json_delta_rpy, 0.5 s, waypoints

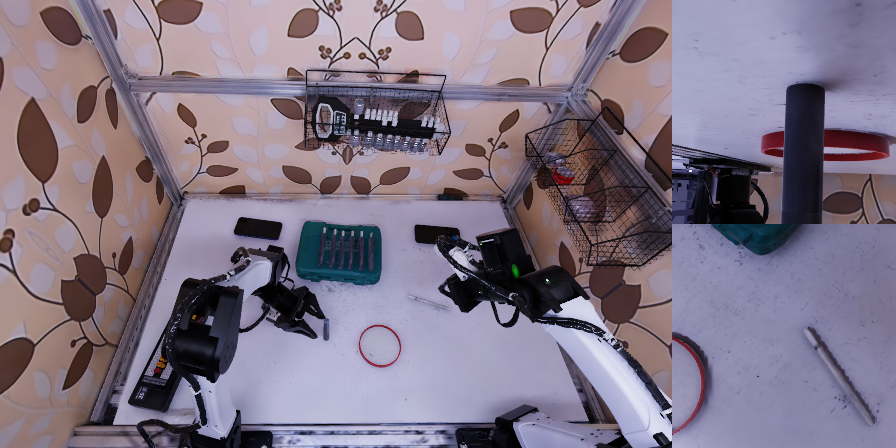R 274 -178 229, 46 32 -83, 57 -82 0, 19. L 252 113 75, -29 -70 -65, 94 -34 -5, 46. Camera -107 92 909, 63 -3 -77, -2 -100 3

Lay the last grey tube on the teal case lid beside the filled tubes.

{"right": {"position": {"x": -0.3, "y": 0.6, "z": -0.6}, "rotation": {"roll": 0.0, "pitch": 0.3, "yaw": -0.4}, "grip": 0.19}, "left": {"position": {"x": 0.6, "y": -20.1, "z": -0.5}, "rotation": {"roll": -0.7, "pitch": -1.5, "yaw": -0.2}, "grip": 0.50}}
